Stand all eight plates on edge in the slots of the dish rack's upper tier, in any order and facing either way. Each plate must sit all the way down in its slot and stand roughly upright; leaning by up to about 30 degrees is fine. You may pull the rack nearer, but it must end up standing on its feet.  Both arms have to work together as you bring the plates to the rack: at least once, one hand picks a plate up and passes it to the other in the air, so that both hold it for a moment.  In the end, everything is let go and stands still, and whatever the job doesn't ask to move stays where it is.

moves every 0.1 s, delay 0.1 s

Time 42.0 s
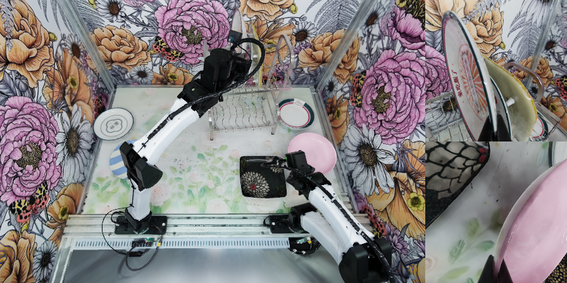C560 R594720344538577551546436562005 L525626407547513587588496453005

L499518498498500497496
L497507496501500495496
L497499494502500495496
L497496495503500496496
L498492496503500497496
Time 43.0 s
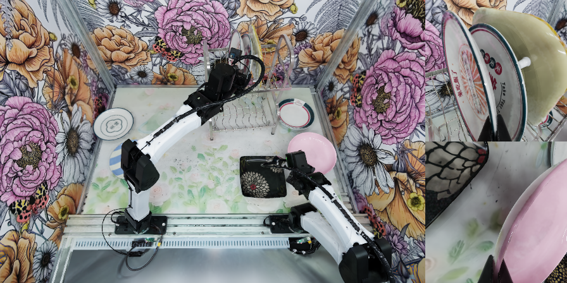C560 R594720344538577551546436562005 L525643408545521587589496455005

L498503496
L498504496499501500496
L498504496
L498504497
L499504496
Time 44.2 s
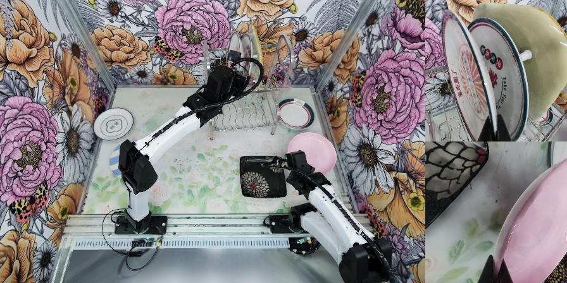C560 R594720344538577551546436562005 L525644407545521587589496455005

L500503500
L500502500
L500502499
L500502500
L500502500
L500502500
L500502500
L500502500
L500502500
L501502499500500501514
L500502500500500501513
L500502500500499501511
L499503501
L499503501
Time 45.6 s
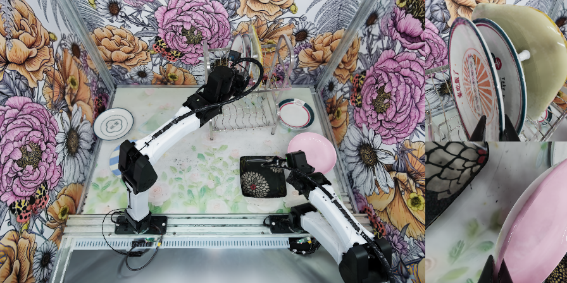C560 R594720344538577551546436562005 L525643407546521586589495454017

L499503501
R489493494496498507495 L492502492499498502500
R478486488493495515495 L485501482498497503500
R467464489496493523495 L469508470495493508500
R460451489499491528495 L458514463492490513500
R458441490501490530495 L445517457490487518527
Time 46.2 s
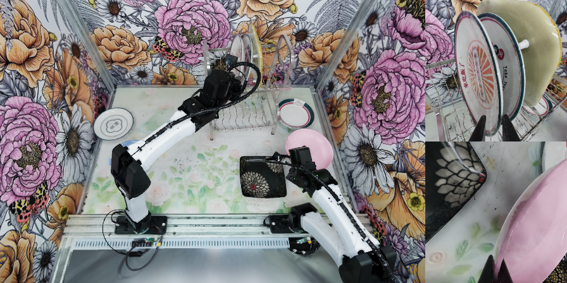C560 R586707345520581556553443563005 L518644399541526587591499458017

R459438490502490531495 L439520454489485522527
R459437490503489531495 L436529456488484524514
R459436490504488532495 L436538459488483526500
R457434492505486533495 L438550466486483527500
R456432495506485534495 L441558471485483527500
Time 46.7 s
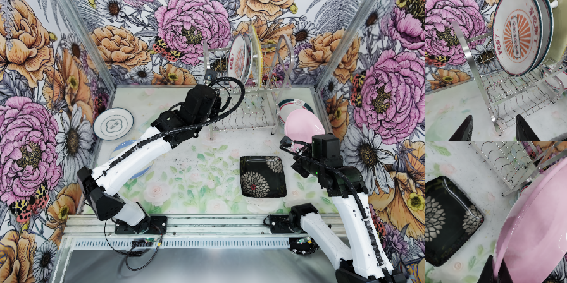C560 R573675345484571568565455562005 L494647380518541589595517474044

R456430500506484533495 L445565476485482527500
R456429503506483533495 L447567478485482527500
R459430507506482532495 L450567480485482527500
R463432510506481531495 L451566481486481526500
R467434516505480530495 L451565482487481526500
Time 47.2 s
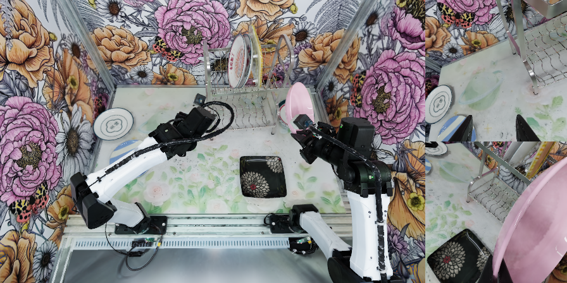C560 R561645347451550571569473567005 L476670372485557581590542487044

R469434521505479529495 L452566483487482527500
R474437528504478528495 L453567484487482528500
R478440532504478527495 L453568485487482529500
R484449540502479524495 L452566485488482530500
R488456546500479523495 L449563485488482530500
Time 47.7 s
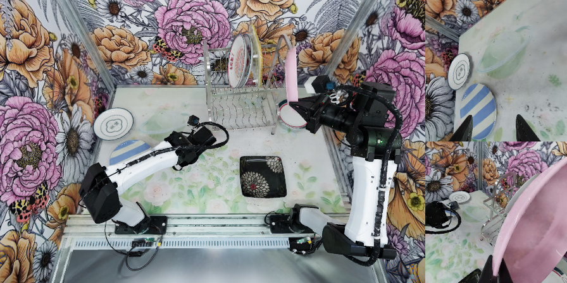C560 R555624360428530563563490577005 L462693365457560567577563493044

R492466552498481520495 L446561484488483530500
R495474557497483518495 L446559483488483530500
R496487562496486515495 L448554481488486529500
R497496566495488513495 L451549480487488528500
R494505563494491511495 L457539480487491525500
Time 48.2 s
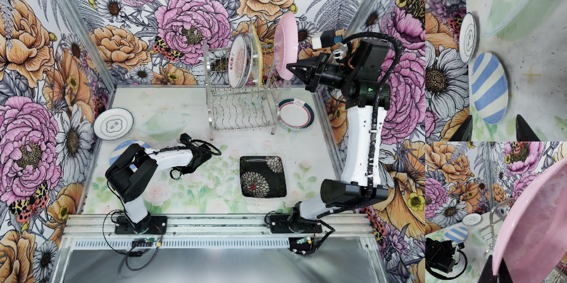C560 R554615386414515549551506586005 L445719359427551546554584493044

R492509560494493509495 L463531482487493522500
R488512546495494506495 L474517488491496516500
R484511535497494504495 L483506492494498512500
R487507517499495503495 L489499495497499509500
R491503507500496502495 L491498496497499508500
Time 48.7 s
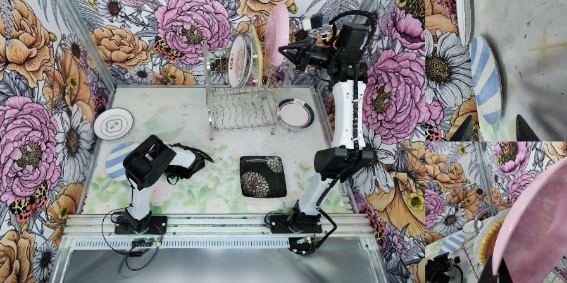C560 R552620408411512545546518587005 L436729355417543536541590488044

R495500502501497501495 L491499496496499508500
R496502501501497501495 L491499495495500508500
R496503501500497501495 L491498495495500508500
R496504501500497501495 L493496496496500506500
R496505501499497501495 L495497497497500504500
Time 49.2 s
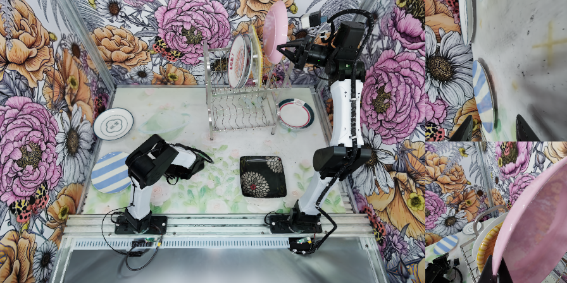C560 R551619409411510544546517587005 L434729354415539535537592487044

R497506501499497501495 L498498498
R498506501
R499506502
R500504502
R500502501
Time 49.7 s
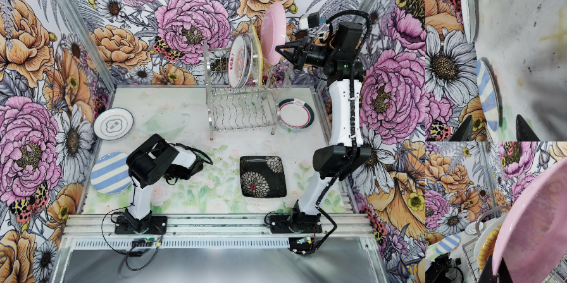C560 R550620409410510542543517589005 L433728354414537534534593485044

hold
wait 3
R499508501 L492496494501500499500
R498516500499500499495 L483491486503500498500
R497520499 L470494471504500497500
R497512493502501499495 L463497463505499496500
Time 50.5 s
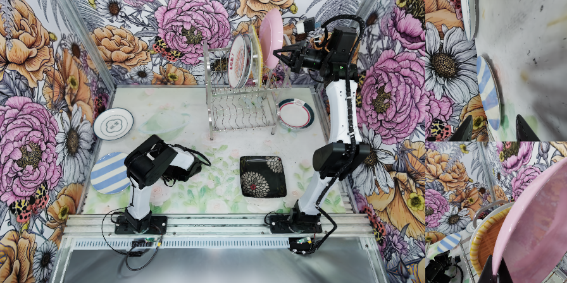C560 R550627411409512541542523588005 L430727350414537534534593485044

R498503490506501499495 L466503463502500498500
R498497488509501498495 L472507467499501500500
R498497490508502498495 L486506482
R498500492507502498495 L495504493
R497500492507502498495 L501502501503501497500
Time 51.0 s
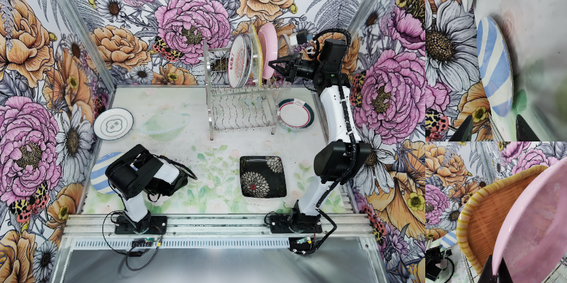C560 R549638411409513539541526587005 L417728336413536532533593483044

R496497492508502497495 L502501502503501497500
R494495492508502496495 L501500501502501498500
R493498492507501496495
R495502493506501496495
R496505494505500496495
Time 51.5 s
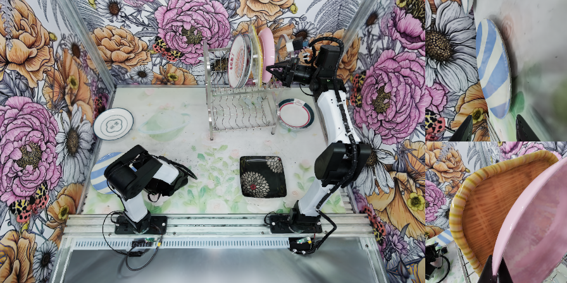C560 R548642410410514541543521588005 L418728336414538533535593486044

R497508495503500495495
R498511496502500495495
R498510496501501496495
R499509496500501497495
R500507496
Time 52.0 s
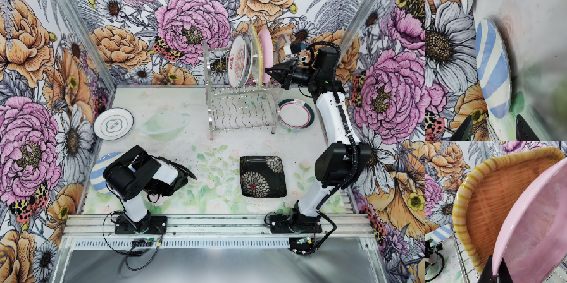C560 R547643410410514541543516589005 L418728336414538533535593485044

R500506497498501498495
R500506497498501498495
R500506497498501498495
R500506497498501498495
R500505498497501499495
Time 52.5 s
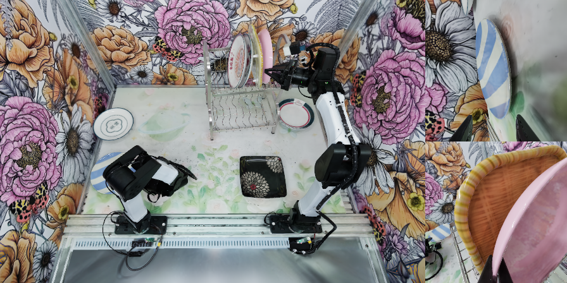C560 R547644409410515541543514589005 L418728336414538534535593486044

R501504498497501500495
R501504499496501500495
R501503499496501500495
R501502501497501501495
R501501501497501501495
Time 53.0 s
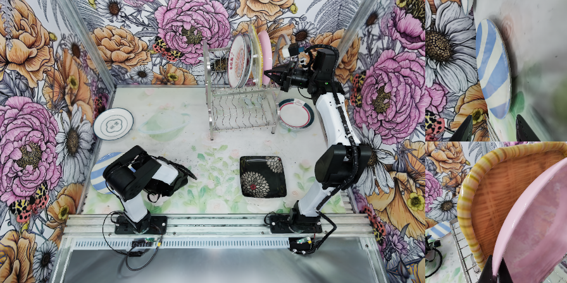C560 R546645409410516541543513589005 L418728336414538534535593486044

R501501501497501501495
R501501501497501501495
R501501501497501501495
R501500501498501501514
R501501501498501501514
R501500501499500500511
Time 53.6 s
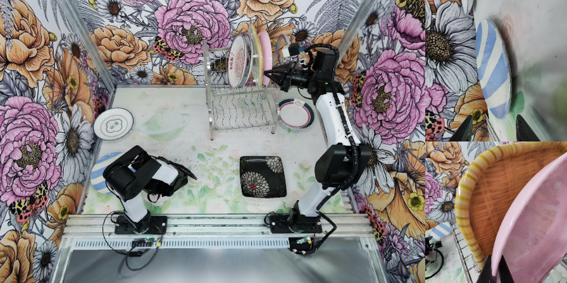C560 R547646408411518541544520587017 L418728336414538534535593486044

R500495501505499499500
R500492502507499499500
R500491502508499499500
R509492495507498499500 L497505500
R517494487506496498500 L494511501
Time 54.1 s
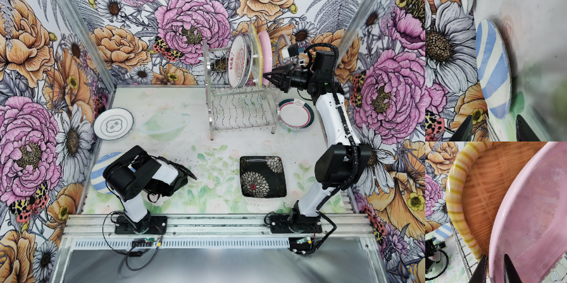C560 R547647408411518541545520587018 L418728336414538534535593486044

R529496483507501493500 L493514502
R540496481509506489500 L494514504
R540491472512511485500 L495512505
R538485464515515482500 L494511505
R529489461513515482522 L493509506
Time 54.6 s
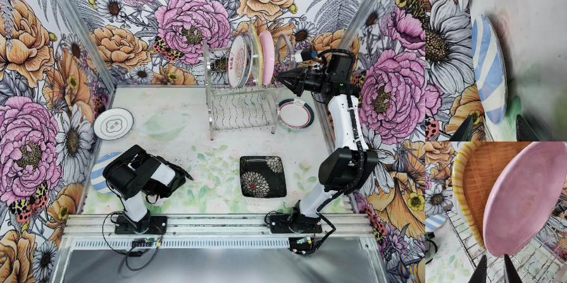C560 R561647404417524550553508584018 L415731336414538534535593486044

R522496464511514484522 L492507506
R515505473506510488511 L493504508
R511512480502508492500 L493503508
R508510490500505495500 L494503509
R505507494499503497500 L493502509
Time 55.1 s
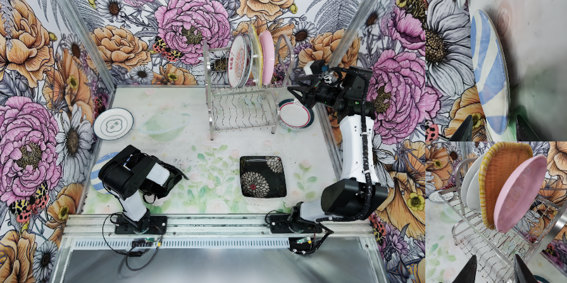C560 R568644392429529564564489576039 L411733337413537533534593485044

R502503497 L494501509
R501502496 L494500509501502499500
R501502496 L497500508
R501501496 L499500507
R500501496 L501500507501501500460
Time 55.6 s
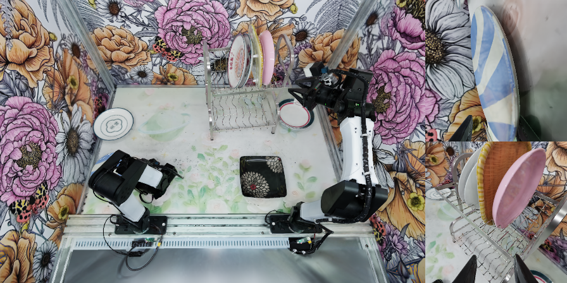C560 R569645392431530566565488575039 L408732338414538534535592484044

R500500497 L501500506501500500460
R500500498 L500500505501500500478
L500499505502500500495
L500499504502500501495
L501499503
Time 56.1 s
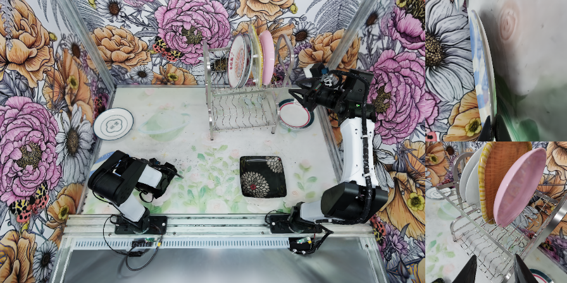C560 R569645391431530566565487575039 L408733339414539534535592484005

L502489502502500503496
L504479501502500504496
L505469500503500506496
L505462499504500507496
L504458497504500509496
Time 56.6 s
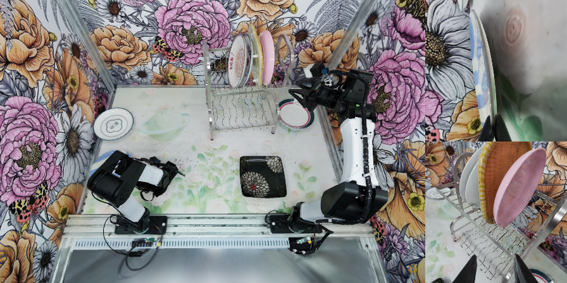C560 R569645391431530566565487575039 L410729340414538533536592485005

L502457494503500510496
L499465494502501510496
L496473495502501509496
L495479497502502508496
L497482501502503508496
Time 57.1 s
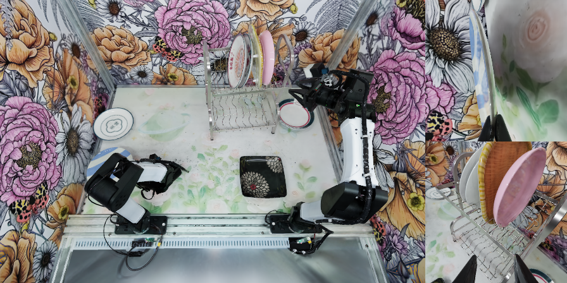C560 R569645391431531566565488575039 L412722338412536532533593487005

L498483503503503507496
L498484503502503507496
L499485503502503506496
L500488504502503505496
L500492503501502504496
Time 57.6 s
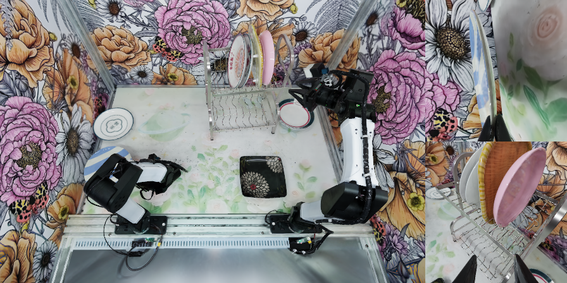C560 R569645391431531566565488575039 L411719338411531534529595488005

L500496501
hold
hold
L500502500
L500503500
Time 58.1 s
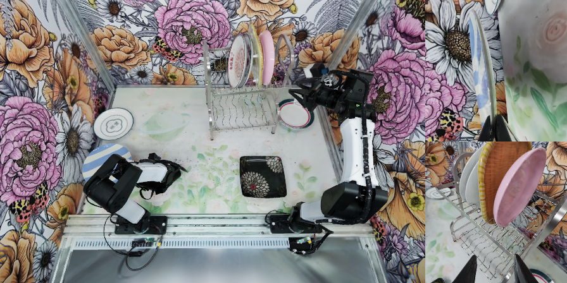C560 R569645391431531566565488575039 L411717338411529535526596489005

L500502500
L500502500
L500502500
L500502500
L500502500
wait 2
R490501492507492496500 L508496499490506498496
R480502485514485492500 L517491498479512498496
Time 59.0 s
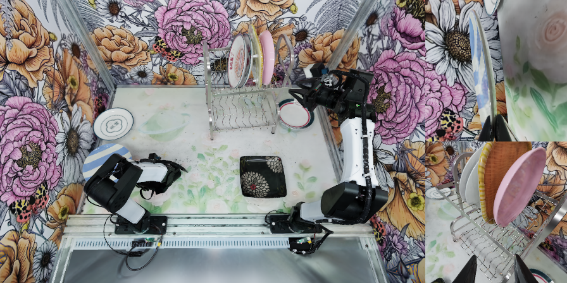C560 R569645391431531565565487575039 L411717339411529535526596486005

R467507477519477489500 L531481502476520493496
R458507471524472487500 L541475504475524490496
R452510468525469488500 L546472503477527488496
R452514468525469489500 L547472502478529488496
R453517469524470490500 L548472499479530487496
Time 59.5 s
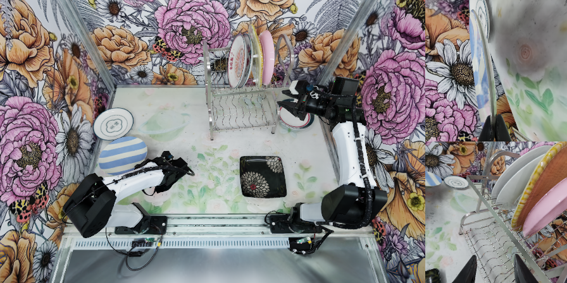C560 R557652383419529550540466585039 L426708343428546552529588463005

R454519469523470490500 L549471499481530486496
R454519469524471491500 L551469498482531485496
R455520468523471492500 L554468498484532484496
R455524468520471493500 L556467497485534483496
R456524469520471494500 L559466497487535482496
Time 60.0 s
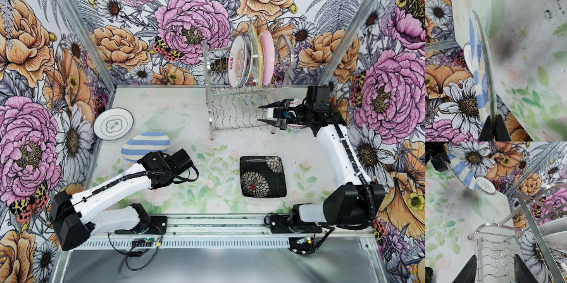C560 R538661372408531525503441581039 L445694345458566563522574437005

R458526472516473495500 L561464496488536480496
R461527474512476495500 L564461496490538479496
R468522478507481497500 L565459496491538478496
R474518480504484498500 L567457496493538477496
R485513487501490498500 L564458499495533478496
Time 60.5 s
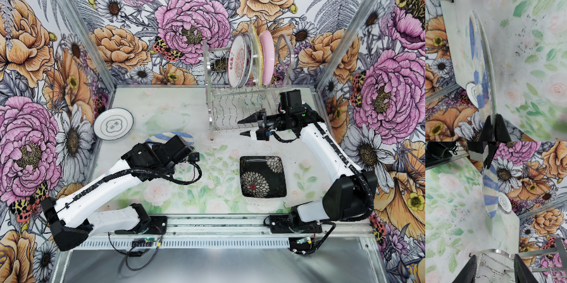C560 R521670362406534500474427563039 L464679343497580560501560420005

R492508492499495499500 L560459501497529478496
R497504495498497500500 L550463505499522479496
R498502496 L543464507501517480496
R497502496497498500500 L535470506502512481496
R497502496497498500500 L530475504503509482496
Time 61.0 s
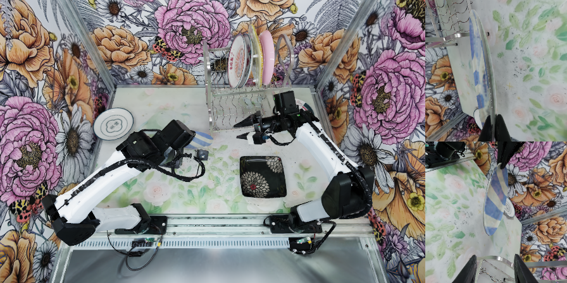C560 R520671361406535498471426561039 L474672344515583554488555417005

R497502496497499500500 L527478502503507483496
R498501497 L526479503503506483496
R499499498 L526478504503506483496
L527478504504506482496
L526478504504505483496
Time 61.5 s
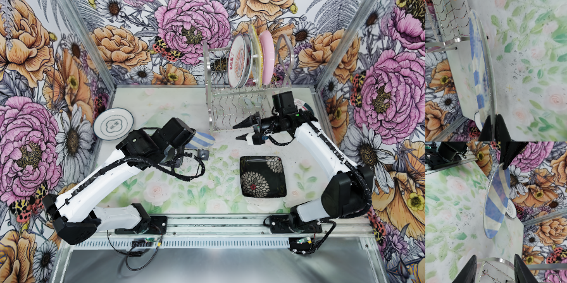C560 R519672360406535496470427562039 L475671344517584552487554417005

L523481505504504485496
L519482505504503487496
L515486505504502490496
L511489505504501492496
L507492504503501495496
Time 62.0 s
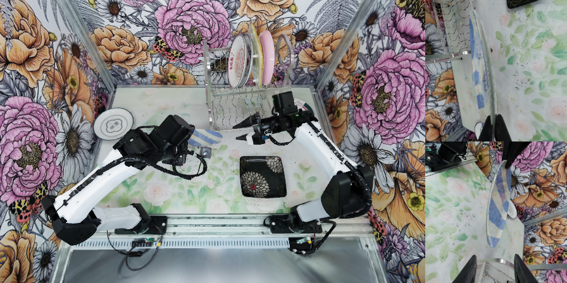C560 R519672360406535496470428563039 L480668344528581552491556418005

L504495503503500497496
L502498502
hold
hold
L499502500
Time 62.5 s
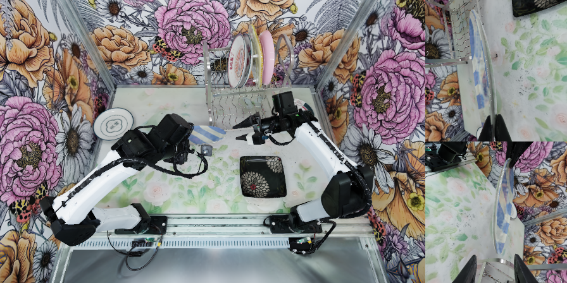C560 R519672360406535496470428563039 L481666345531578554492559419005

L499502500
L499502500
L498502500
L499502500
L499503500
L499503500
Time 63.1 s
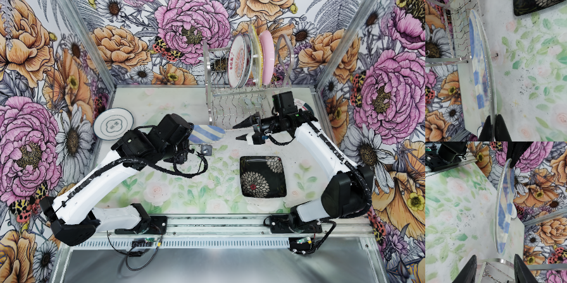C560 R519672360406535496470428563039 L481666345530578555493559420005

L499503500
L500503499
R491502499 L500502499
R481505497
R476506498
R478504502
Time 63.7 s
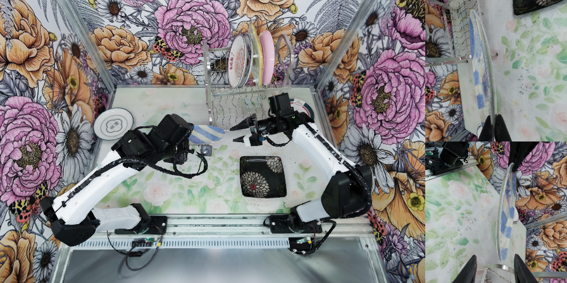C560 R514674357406534491468430564039 L481666345530578555492559420005

R486500508503504499500
R489500509503504499500
R491502509503504499500
R491504508502504499500
R493505508502504499500
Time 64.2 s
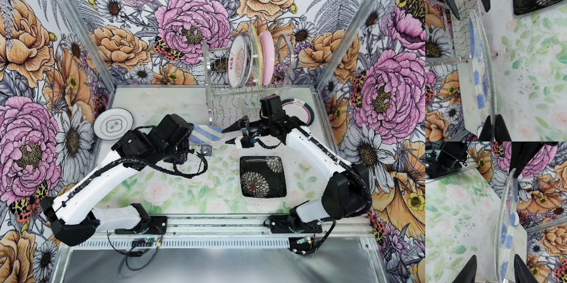C560 R509674356406534492469429563039 L481666345530578555492559420005

R493505508502504499500
R492505509502504498500
R491506508502503498500
R492506509502503498500
R495506510501504498460
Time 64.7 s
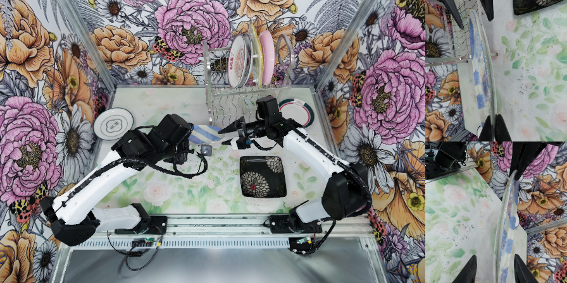C560 R506675356406534492469428562039 L481666345530578555492559420005

R498506510501504498460
R499505509501504499483
R500504509503503499495
R500504509503503499495
R500503509503503499495
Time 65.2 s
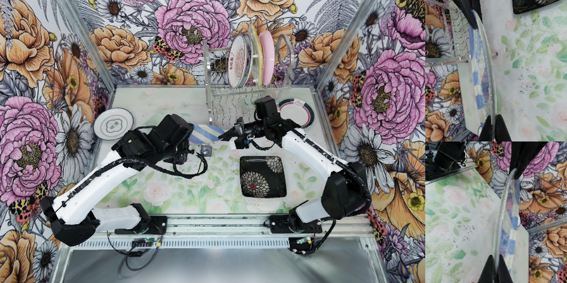C560 R505675356406534492469430564005 L481666345529578555491559420005

R500503509503503499495
R500502508503502499496
R501502507503502499495
R501502506502502499496 L502500499
R500502505502502498496
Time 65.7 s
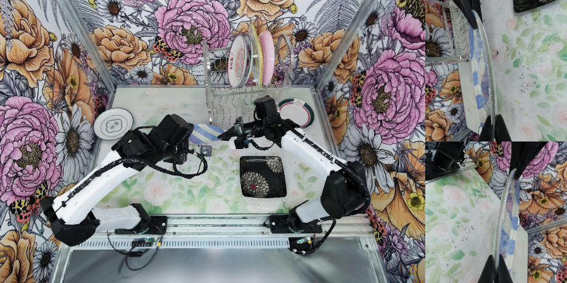C560 R505675356406533492470429564005 L480666345529578555491560420005

R500502504502502498496
R500502504502502498496
R501502505502502499496
R501502505502502499495
R500502504
R500502504
R500502504
R500501504
R501501504
R501501503
R501501503 L502500500499500499524
R501501503 L502500500499500499524
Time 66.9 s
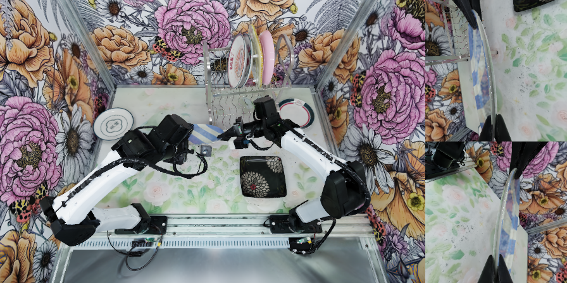C560 R505676357406535494469428562005 L481666346529578555494559420010

L500501499499502501517
R497484485497492507496 L493508497499503507500
R493472477498488511496 L490511496499503509500
R492470476498487512496 L490511496499502509500
R492470476498487512496 L479505487497501512500
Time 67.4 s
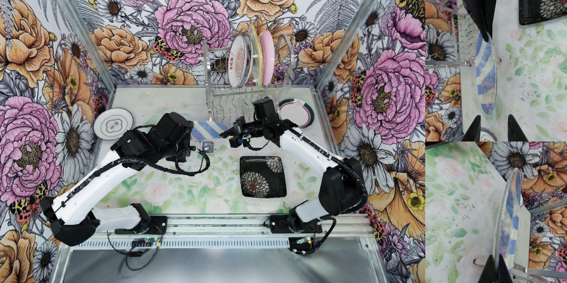C560 R507684364411545506470431565005 L483664346534576556497560420027

R492471477498487512496 L470498477495499514500
R492473478498488511496 L461480484499495510500
R493478481498489510496 L457466494504492507500
R495485485497491508496 L445472519507481505512
R497491488496493506496 L436482539509472504512
